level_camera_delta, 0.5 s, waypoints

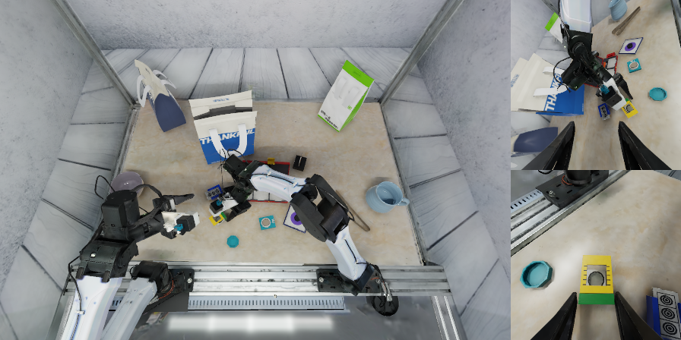R -110 823 217, -55 70 -45, -64 -1 77, 49. L -181 638 186, 68 52 52, 17 58 -80, 56. Camera 850, 0 90 43, 100 0 0

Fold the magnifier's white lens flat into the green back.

R500504499500501498501 L500500500500500500501
